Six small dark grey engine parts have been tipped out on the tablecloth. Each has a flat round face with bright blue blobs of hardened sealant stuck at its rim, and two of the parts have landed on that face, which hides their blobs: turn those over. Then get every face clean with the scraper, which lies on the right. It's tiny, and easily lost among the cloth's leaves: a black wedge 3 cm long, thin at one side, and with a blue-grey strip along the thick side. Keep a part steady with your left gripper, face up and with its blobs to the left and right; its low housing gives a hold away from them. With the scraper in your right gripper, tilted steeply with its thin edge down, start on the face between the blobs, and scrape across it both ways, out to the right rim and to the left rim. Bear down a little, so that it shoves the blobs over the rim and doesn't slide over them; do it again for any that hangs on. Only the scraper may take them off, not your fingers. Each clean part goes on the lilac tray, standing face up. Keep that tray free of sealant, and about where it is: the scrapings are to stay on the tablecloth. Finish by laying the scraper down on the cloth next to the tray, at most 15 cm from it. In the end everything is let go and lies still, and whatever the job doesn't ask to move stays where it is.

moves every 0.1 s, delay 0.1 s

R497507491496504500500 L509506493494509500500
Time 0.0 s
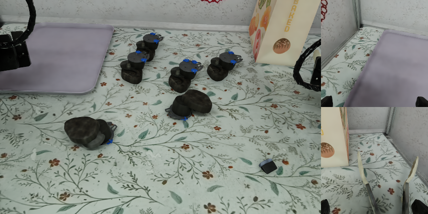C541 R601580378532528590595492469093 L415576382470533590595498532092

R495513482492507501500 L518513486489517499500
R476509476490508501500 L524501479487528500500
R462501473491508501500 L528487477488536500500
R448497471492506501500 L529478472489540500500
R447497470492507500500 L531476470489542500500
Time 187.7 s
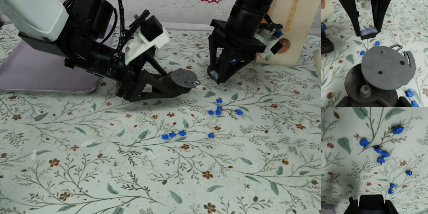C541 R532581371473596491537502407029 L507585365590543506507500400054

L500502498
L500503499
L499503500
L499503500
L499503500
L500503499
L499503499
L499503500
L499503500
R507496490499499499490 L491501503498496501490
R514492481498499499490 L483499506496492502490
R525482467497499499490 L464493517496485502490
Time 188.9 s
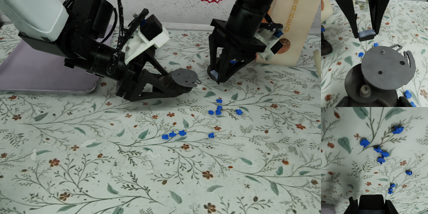C541 R533580369473596492537502407029 L507584365590543506507499400054

R533476457497499499490 L446487528496478502490
R528478465498499499490 L432484540500472501490
R519484477499499499490 L427485547502470501490
R509497489 L425495550501469502490
R505507492497499498490 L425502552499469503490
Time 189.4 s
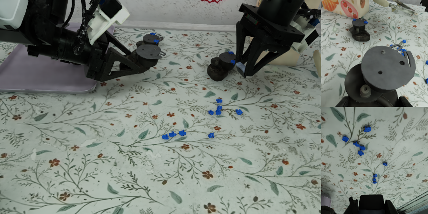C541 R542569360472596494536505407029 L483578380585541532537497407054

R504509493496499498490 L424503551499468504490
R503508493497499498490 L423503553499468504490
R503507494497499499490 L421501555500467504490
R503507495497499499490 L418500556500466504490
R502506496 L416498555500465504490
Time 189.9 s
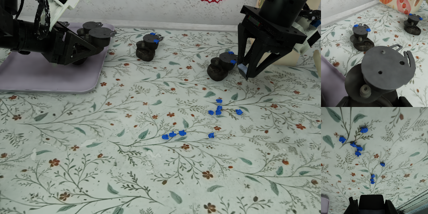C541 R542570359473596493536503407029 L458579394571543556564493424054

R501504497 L415496555500465505490
R500503498 L413493556502464505490
R500502499 L410490557504463506490
L422503547504463505490
L434516538505463506490
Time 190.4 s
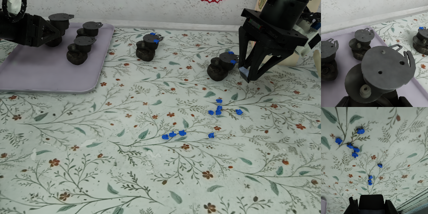C541 R543571358473596492537502407029 L431579411546546576587490452054

L458531524504469505490
L474540516504474506490
L485528509504482506490
L490512508505489506490
L487491511508491507490
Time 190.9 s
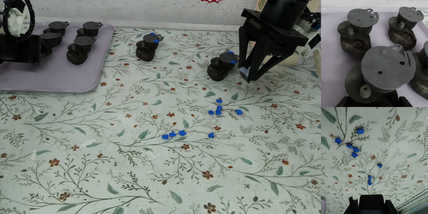C541 R543571358473596491537502407029 L423598413528554579596486475054

L482480516511491508490
L481479515511491509490
L481481515510491509490
L481481514510491509490
L481481514510491509490
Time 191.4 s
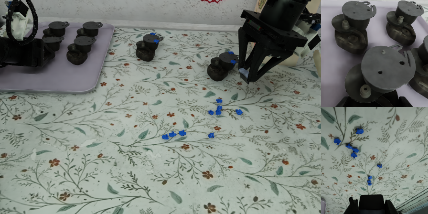C541 R543571358473596491537501407029 L423597414528553580596487476054

L482482513510492508490
L485484512509493507490
L488487509507494506490
L491490506505495504490
L494492505504497503490
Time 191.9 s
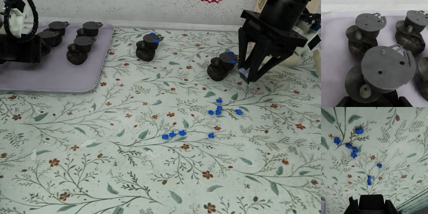C541 R543571358473596491537501407029 L420595416521550584598493480054

L497492504504499502490
L499492503504500501490
L500492503504500501490
L500492503504500501490
L500491504504501501490
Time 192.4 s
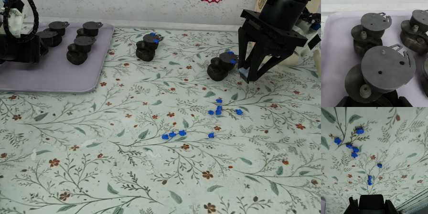C541 R543571358473596491537502407029 L419595416518550585598494482054

L500491504504501501490
L500490504504501501490
L500491504504501501490
L500491504504501501490
L500497503504501501490
L501504502504501501490
L501512502503501500490
L501521501
L501530498499500500490
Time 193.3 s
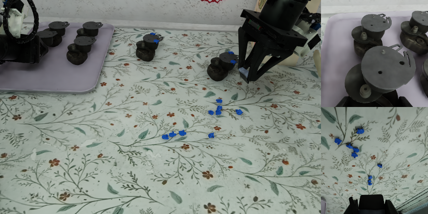C541 R543571358473596491537502407029 L419595417518548586598495482054

L501539494496500499490
L503545487490499498490
L504546483487499497490
L503542484488499497520
L503542484488499497520
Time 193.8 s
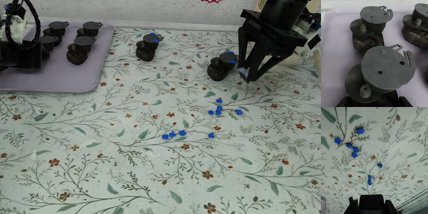C541 R543571358473596491537502407029 L419599416518549586598495482054

L503542484488499497518
L504554478482499496500
L504561475478498495500
L504560475478498495500
L504546472480500495500
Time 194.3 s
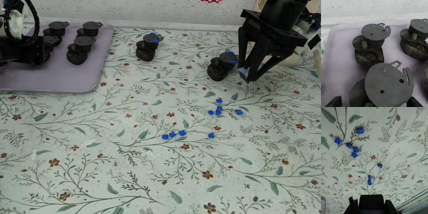C541 R543571358473596491537502407029 L419596419518542589598498481072

L504528470483502496500
L502506462485502497500
L500487456488502497500
L502474453489502498500
L502469455490501498500
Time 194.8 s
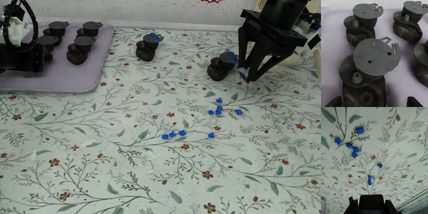C541 R543571358473596491537502407029 L420595410520549585598495480072

L520472466491501498500
L536477475490501498500
L553491484493503499500
L566502490496504499500
L569526487492504499500
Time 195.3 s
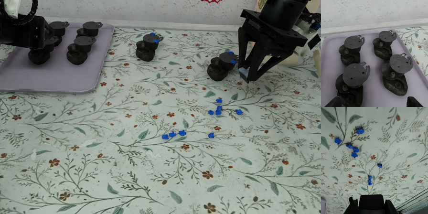C541 R543571358473596491537502407029 L432576405524543587597498474072

L566537486491502500500
L564533490492502500500
L563531492493502501500
L563525494495502501500
L564519496496502501500
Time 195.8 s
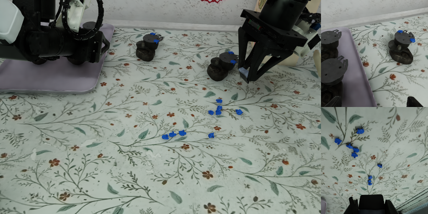C541 R543571358473596491537502407029 L468583401536544582592498460072

L565518498497502501500
L565516499497502501500
L564519497496502502500
L564522496495503503500
L563528494494503505500
